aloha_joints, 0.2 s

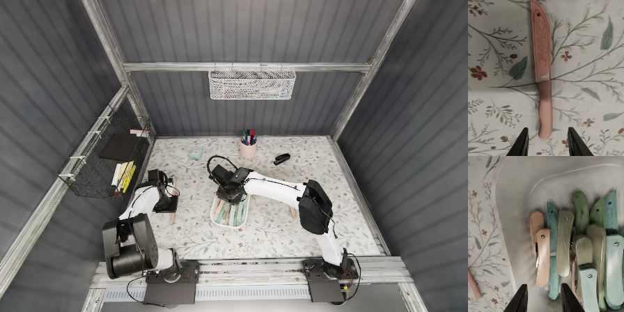R joints 57 123 104 -52 7 78, 276 99 102, 26 21 -94, -33 -90 -29, 29. L joints 13 80 46 -47 3 13, 243 352 62, 16 -2 -99, 0 -100 2, 35. Camera -129 68 880, 64 -1 -77, -2 -100 0
[0.223, 1.390, 0.801, -0.822, 0.052, 0.219, 0.38, 0.998, 2.141, 1.808, -0.912, 0.119, 1.367, 0.32]

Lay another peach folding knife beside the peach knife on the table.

[0.219, 1.386, 0.804, -0.827, 0.050, 0.216, 0.39, 0.998, 2.137, 1.809, -0.909, 0.115, 1.364, 0.32]
